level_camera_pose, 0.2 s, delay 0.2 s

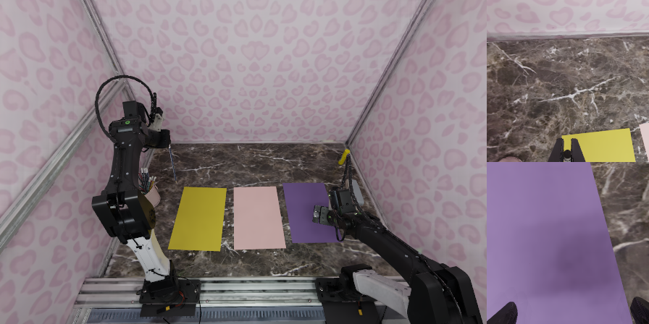R 357 782 374, 10 86 50, 98 0 -18, 88. L -299 571 590, 19 76 62, 98 -15 -11, 6. Camera 847, 1 76 65, 100 -1 0
R589696343510586550598500482088 L425643398519576562598485489006

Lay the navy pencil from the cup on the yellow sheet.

L435664383519586548589465528000
